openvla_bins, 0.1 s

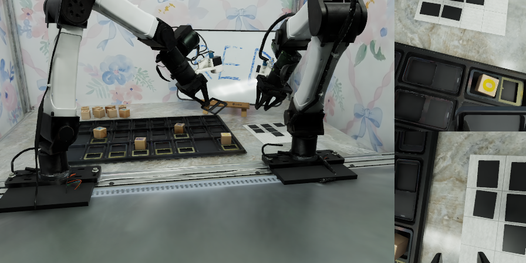R 206 -81 1068, -33 74 59, 92 11 37, 31. L 25 -90 1022, 58 69 43, 37 25 -90, 5. Camera 373, 0 -95 -32

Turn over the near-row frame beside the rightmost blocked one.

136 133 133 115 133 117 87 130 132 128 127 129 148 0
